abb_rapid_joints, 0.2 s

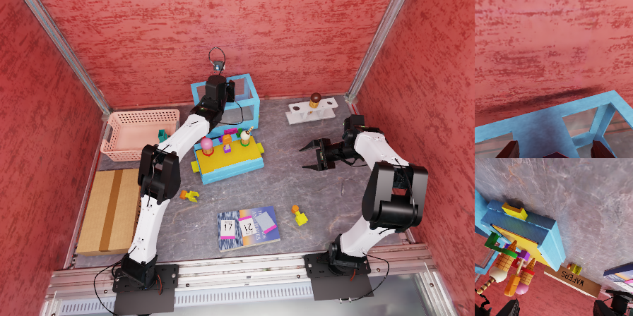R joints -12 97 66 -53 -50 65, 331 -245 127, 24 72 -65, -90 -9 -43, 51. L joints -28 139 123 0 -18 -6, 636 24 221, 95 -16 -25, -16 -99 1, 50. Camera -119 4 887, 53 -1 -85, -6 -100 -2
T_ROB_R: MoveAbsJ [-11.6,96.5,66.2,-52.8,-49.8,65.4], vmax, fine, tool0;
T_ROB_R: g_MoveTo 51.4;
T_ROB_L: MoveAbsJ [-27.7,138.9,122.9,0.2,-18.0,-6.1], vmax, fine, tool0;
T_ROB_L: g_MoveTo 50.5;

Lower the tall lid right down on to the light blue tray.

T_ROB_R: g_MoveTo 52.4;
T_ROB_L: MoveAbsJ [-27.4,140.7,122.9,-0.2,-17.2,-5.9], vmax, fine, tool0;
T_ROB_L: g_MoveTo 51.5;
